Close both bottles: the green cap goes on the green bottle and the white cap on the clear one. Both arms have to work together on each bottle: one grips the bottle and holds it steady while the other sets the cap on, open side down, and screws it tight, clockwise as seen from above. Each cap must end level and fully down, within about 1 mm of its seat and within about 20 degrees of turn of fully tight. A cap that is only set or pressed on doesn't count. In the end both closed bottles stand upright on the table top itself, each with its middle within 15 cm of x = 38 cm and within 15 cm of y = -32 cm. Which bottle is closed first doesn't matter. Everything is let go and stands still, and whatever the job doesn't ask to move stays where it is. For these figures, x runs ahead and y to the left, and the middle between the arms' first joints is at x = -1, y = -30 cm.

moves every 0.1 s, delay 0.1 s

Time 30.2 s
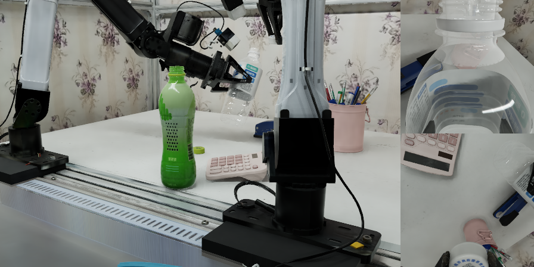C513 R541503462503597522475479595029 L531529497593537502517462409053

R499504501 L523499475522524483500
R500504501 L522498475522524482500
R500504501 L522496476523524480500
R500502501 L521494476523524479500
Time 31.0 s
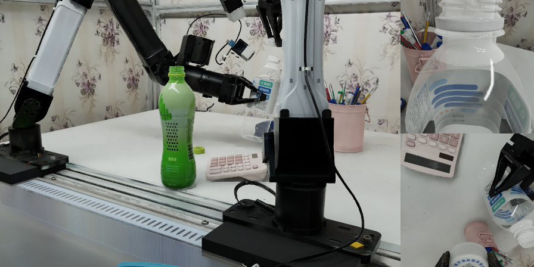C513 R540505463503598520475481595029 L541536484594521473474494404053

R501510519 L506512481518517481500
R501506519 L503511485514513484500
R501504519504500500500 L502507489511509486500
R501502518504500500500 L502503492508507488500
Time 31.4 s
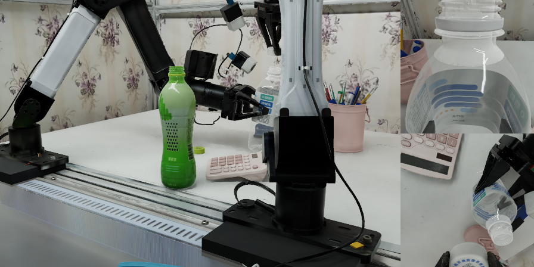C513 R541509466502599517475484596029 L542541480591516463461508408053

R501502518504500500500 L502503494506505490500
R501502517504500500500 L502504495505504492500
R501501514504500500500 L501505495504503493500
R501500512504500500500 L501504496504503493500
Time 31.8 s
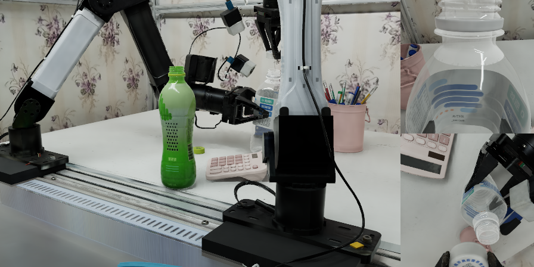C513 R541511470502598518475483595029 L542542479591513461459512409053

R501500513503500500500 L501504496503503494500
R502501514503500500500 L501504496503503494500
R502501513 L500504496503503495500
R501500508 L500504496503503495500
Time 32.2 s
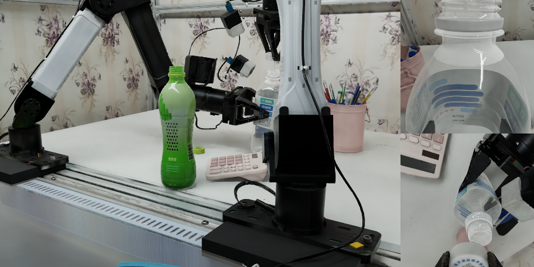C513 R541513472502598518475483595029 L542542479591512461459513410053

R501497506503500500500 L500504496503503495500
R501497506503500500500 L500503497503503496500
R501497505503500500500 L500503498502502498500
R501497505503500500500 L500504499
